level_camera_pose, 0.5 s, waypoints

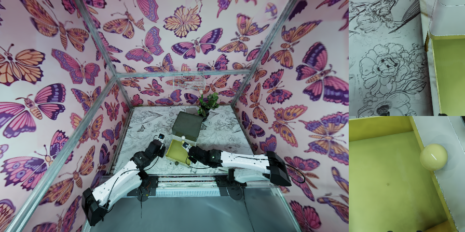R 90 758 284, -39 74 55, 62 -22 75, 20. L -108 742 319, 28 70 66, 92 2 -40, 38. Camera 877, -2 77 63, 100 3 0
R522689321461574555562478575020 L473686330528570566592502460038

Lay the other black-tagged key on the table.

R554696328476570568592494539015 L503686325536536586593496462048
